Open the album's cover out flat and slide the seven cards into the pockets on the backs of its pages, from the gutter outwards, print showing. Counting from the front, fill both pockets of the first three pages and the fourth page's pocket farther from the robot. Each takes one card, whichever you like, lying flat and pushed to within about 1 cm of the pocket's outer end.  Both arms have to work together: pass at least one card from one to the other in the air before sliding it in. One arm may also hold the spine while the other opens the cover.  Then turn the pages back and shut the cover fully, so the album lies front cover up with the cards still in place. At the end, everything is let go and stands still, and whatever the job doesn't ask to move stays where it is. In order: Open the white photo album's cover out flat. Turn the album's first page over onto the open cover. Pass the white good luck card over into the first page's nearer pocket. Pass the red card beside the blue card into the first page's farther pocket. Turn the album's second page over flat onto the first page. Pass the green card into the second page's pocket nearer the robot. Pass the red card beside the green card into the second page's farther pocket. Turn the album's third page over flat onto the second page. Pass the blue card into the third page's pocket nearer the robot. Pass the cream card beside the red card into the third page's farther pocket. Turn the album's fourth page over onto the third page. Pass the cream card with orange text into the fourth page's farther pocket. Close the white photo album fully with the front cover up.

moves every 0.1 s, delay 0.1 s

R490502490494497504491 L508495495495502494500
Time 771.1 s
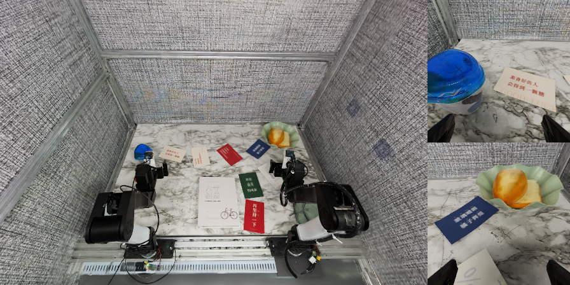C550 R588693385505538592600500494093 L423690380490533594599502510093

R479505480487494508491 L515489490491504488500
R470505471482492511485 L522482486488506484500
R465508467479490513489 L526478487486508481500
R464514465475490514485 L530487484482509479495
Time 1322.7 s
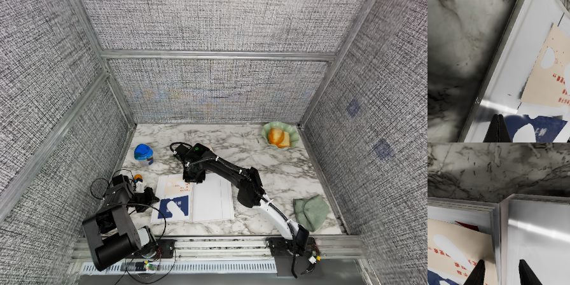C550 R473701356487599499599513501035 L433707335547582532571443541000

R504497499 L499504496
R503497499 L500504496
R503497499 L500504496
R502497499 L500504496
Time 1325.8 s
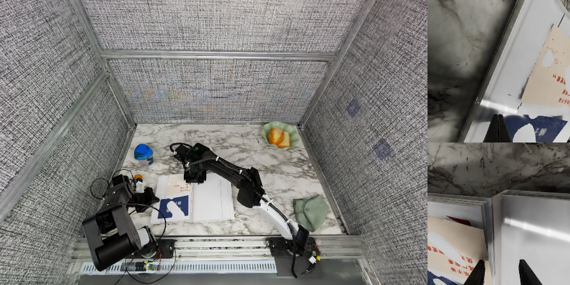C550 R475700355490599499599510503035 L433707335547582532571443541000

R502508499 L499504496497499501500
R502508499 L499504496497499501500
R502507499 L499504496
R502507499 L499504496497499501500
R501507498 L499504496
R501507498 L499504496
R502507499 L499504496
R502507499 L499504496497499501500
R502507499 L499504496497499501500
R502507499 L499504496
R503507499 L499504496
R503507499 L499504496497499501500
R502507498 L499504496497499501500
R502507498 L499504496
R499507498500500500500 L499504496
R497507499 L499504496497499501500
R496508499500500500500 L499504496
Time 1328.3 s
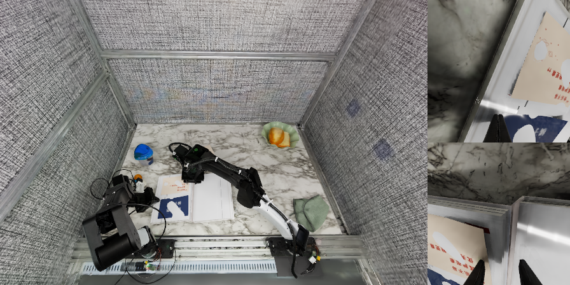C550 R471701356484599500599516504035 L433707335547582532571443541000

R499507496 L499504496
R499507496 L499504496
R499507496 L499504496
R499507496 L499504496
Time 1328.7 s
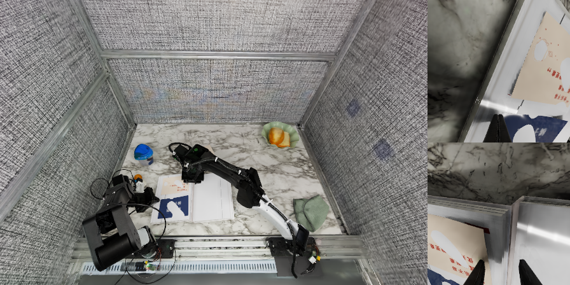C550 R471702356485599500599515504035 L433707335547582532571443541000

R499507496 L499504496497499501500
R499507496 L499504496
R499507496 L499504496
R499507496 L499504496497499501500
R499507496 L499504496497499501500
R499507496 L499504496
R499507496 L499504496
R499507496 L499504496
R498507495 L499504496
R496508495501499499500 L499504496497499501500
R495508495 L499504496
R494509494501498500500 L499504496
R494509494 L499504496497499501500
R494509494 L499504496
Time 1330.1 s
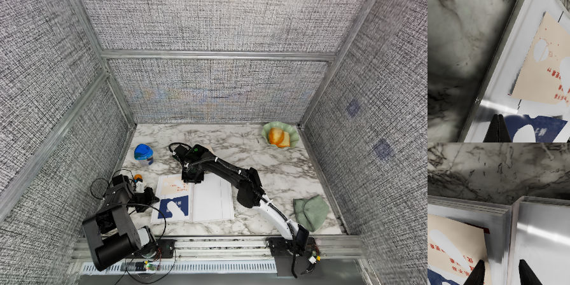C550 R471702356484599500599516504035 L433707335547582532571443541000

R494509494 L499504496
R494509494 L499504496
R494509494 L499504496497499501500
R494509494 L499504496
R494509494 L499504496
R494509494 L499504496
R494509494 L499504496
R494509494 L499504496
R494509494 L499504496
R494509494 L499504496
R494509494 L499504496
R494509494 L499504496
R494509494 L499504496
R497506496500499499500 L499504496
R501503498500500498500 L499504496
R500499498501500499500 L499504496
R498495498501500500500 L499504496
R498493499502500501500 L499504496
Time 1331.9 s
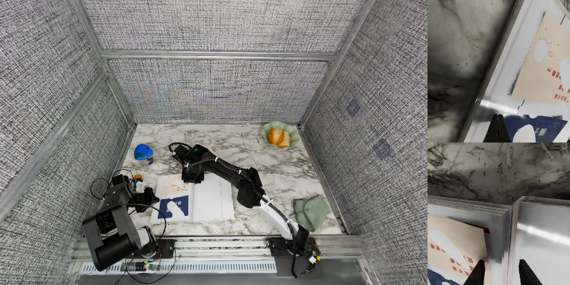C550 R471702356484599501599516504035 L433707335547582532571443541000

R497490499 L499504496
R498491499 L499504496497499501500
R498490499 L499504496
R497491499 L499504496497499501500
R497491499 L499504496
R497491499 L499504496497499501500
R497491499 L499504496497499501500
R497491499 L499504496
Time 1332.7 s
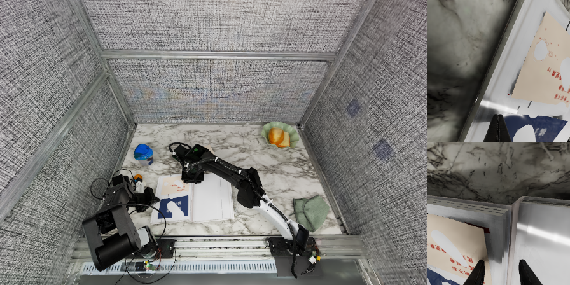C550 R471701356485599501599515504035 L433707335547582532571443541000

R498491499 L499504496
R498492499 L499504496
R498492499 L499504496
R498492499 L499504496
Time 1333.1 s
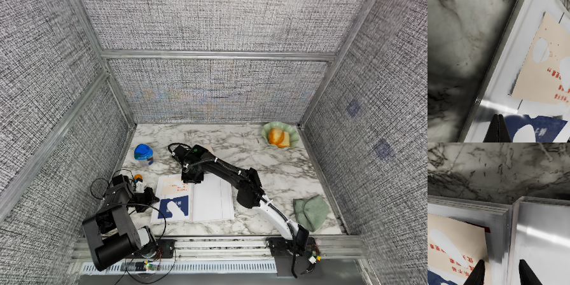C550 R471701356485599502599515504035 L433707335547582532571443541000

R498492499 L499504496
R498492499 L499504496
R498492499 L499504496
R498493499 L499504496
R498493499 L499504496
R498493499 L499504496497499501500
R498493500 L499504496
R498494500 L499504496
R499494501 L499504496
R499494502 L499504496
R499495502 L499504496
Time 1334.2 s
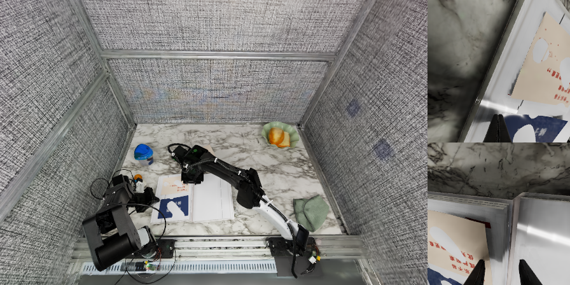C550 R471701355485599501599515505035 L433707335547582532571443541000

R500497503 L499504496
R500500503 L499504496
R500501502 L499504496
R501502502 L499504496
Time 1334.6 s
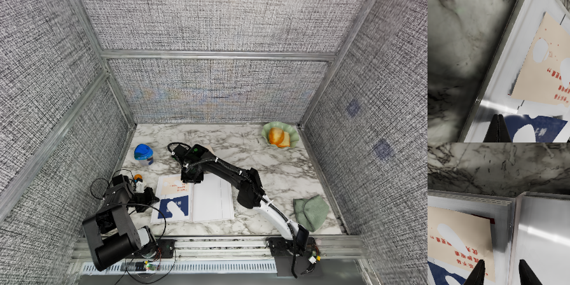C550 R470699355484599502599516505035 L433707335547582532571443541000

R501503501 L499504496497499501500
R501503502 L499504496
R501503501 L499504496
R501503501 L499504496
R501503501 L499504496
R501503501 L499504496497499501500
R501502501 L499504496
R504503500499500499500 L499504496
R508504500498500497500 L499504496497499501500
R508504499498500497500 L499504496
R507502499 L499504496
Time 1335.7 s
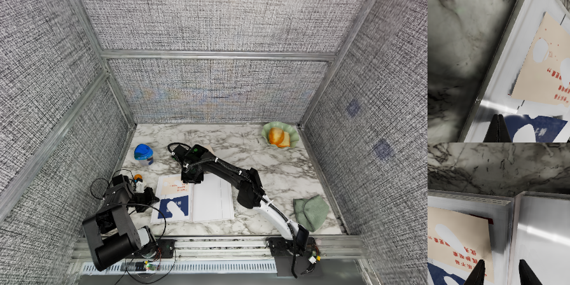C550 R471700354485599501599515505035 L433707335547582532571443541000

R507502500499501498500 L499504496
R508504500498501497500 L499504496
R507502501 L499504496
R507503502 L499504496
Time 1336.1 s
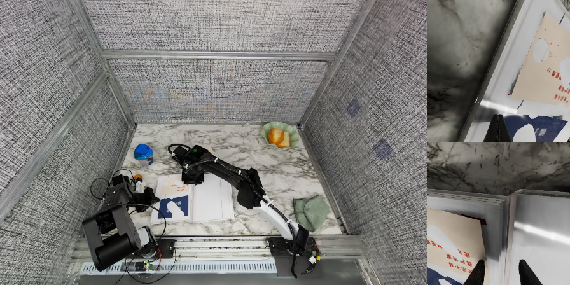C550 R472701354487599500599513504035 L433707335547582532571443541000

R507505502499501498500 L499504496
R508506501498501497500 L499504496
R508507501498501496500 L499504496
R508507501498501496500 L499504496
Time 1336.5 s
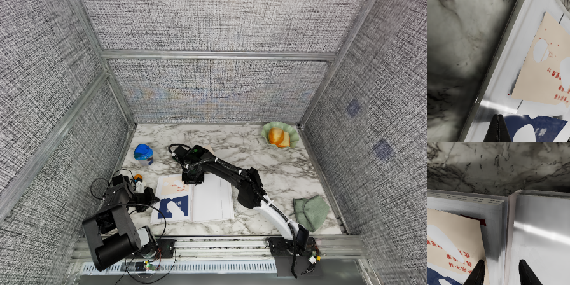C550 R472701354486599500599514504035 L433707335547582532571443541000

R507507501498501497500 L499504496497499501500
R505509501499500497500 L499504496
R505510501499500497500 L499504496
R505510501499500497500 L499504496
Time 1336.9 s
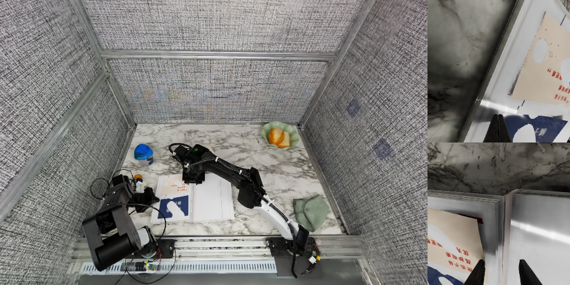C550 R473700354487599500599513504036 L433707335547582532571443541000

R505509501499500497500 L499504496
R504509500499500497500 L499504496497499501500
R504509500 L499504496497499501500
R502507499 L499504496
R502506499 L499504496497499501500
R502506499 L499504496
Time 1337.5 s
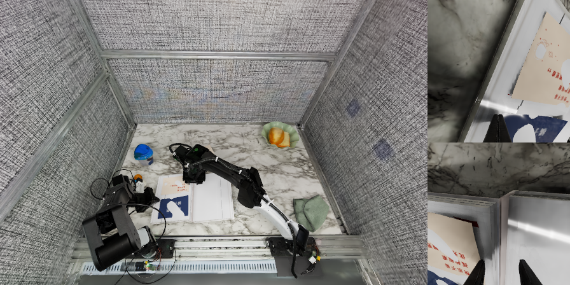C550 R473701355488599499599512503036 L433707335547582532571443541000

R502505499 L499504496
R502505500 L499504496
R502505499 L499504496
R502505499 L499504496
R502505500 L499504496
R501505500 L499504496
R501505499 L499504496
R501504500 L499504496
R501504500 L499504496
R501504500 L499504496
R502504499 L499504496
R502504499 L499504496
R499504499500500500500 L499504496
R496504498 L499504496
R496504498 L499504496
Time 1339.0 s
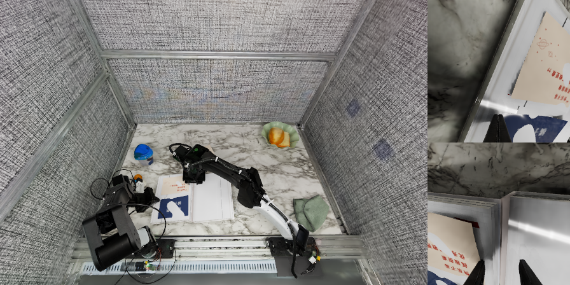C550 R473701355488599499599512504036 L433707335547582532571443541000

R495504499500500501500 L499504496
R494504499 L499504496
R492505499501500502500 L499504496
R491505499 L499504496
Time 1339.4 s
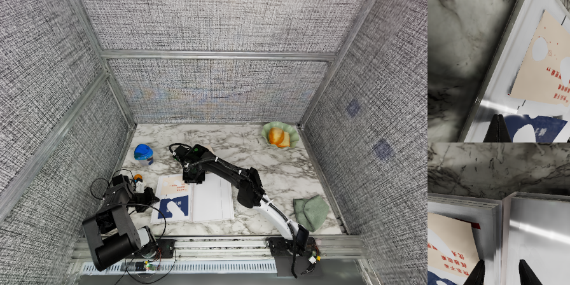C550 R473701355487599500599513504036 L433707335547582532571443541000

R492506499501499502500 L499504496
R491506499 L499504496
R491506499 L499504496
R491506499 L499504496497499501500
R491506499 L499504496
R491506499 L499504496
R491506499 L499504496
R491506499 L499504496
R491506499 L499504496
R491506500 L499504496
R491506499 L499504496
R491506500 L499504496
R491506499 L499504496
R491506499 L499504496
R491506499 L499504496
R491505500 L499504496
R491504500 L499504496
R491503500501500503500 L499504496
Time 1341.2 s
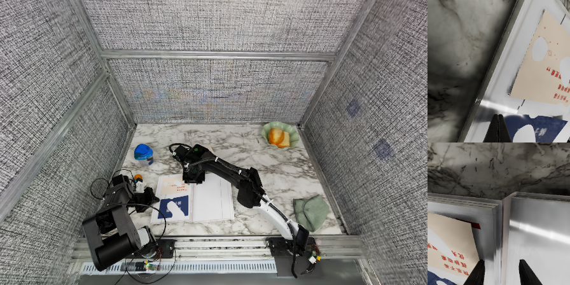C550 R473701355487599500599513504036 L433707335547582532571443541000

R490502500501500504500 L499504496
R490502500501500504500 L499504496
R490502500501500503500 L499504496
R490502500501500503500 L499504496
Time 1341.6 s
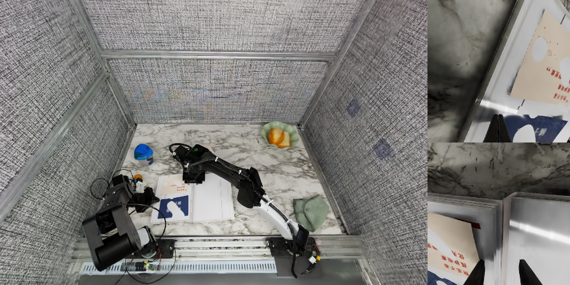C550 R473701355487599500599513504036 L433707335547582532571443541000

R490502500501500503500 L499504496
R490502500501500503500 L499504496
R490502500501500503500 L499504496
R490502500501500503500 L499504496
R490502500501500503500 L499504496
R490502500501500503500 L499504496
R490502500501500503500 L499504496
R490502500501500503500 L499504496
R490502500501500503500 L499504496
R490502500501500503500 L499504496
R496501500500500502500 L499504496
R502501500500501500500 L499504496
R502497500 L499504496
R501493500 L499504496
R500488499501501502500 L499504496
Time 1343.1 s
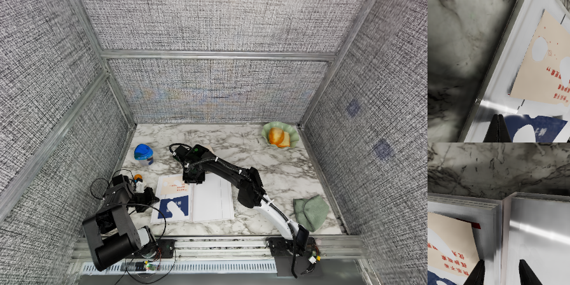C550 R473701355487599500599513504036 L433707335547582532571443541000

R500483499501501503500 L499504496
R500483498502500503500 L500492498498500500500
R500483498 L500480499500500500500
R498482489501500502500 L500466500
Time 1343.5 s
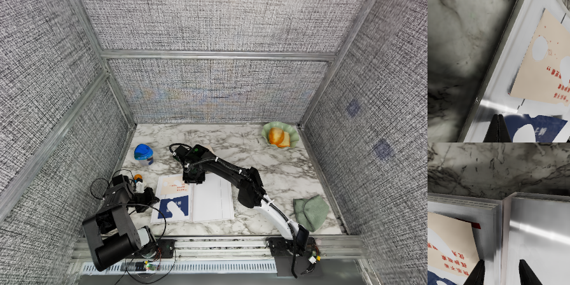C550 R473701355487599500599513504036 L433707333547583529571444543000

R497481479500501501500 L498453507503500501500
R498481478 L494452516507500502500
R498480468500501499500 L494452517508500502500
R497479459 L497453514507500501500
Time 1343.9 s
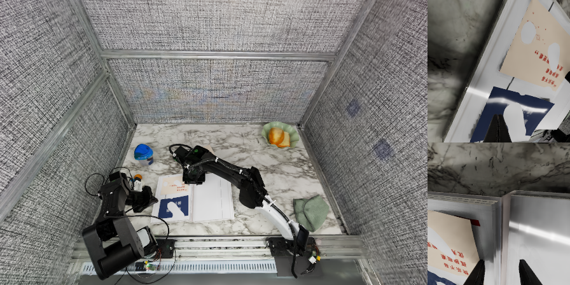C550 R473701354487599502599513503036 L433698331547584526571446545000

R498478453498500499500 L498466522507499500500
R498478451 L498480530508499500500
R499477453498502501500 L499495535508499499500
R501477456498502501500 L498499541508497499500
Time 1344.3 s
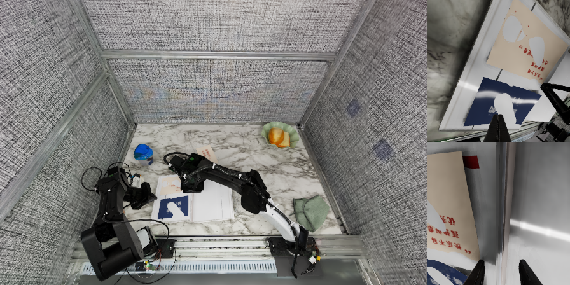C550 R473701342492600501600508505036 L434693332548584523571447546000

R502477457499503501500 L495508539511497500500
R503476457498502502500 L495515535512497501500
R501477463497501503500 L493517529512497501500
R499478471497501504500 L492514528512498501500
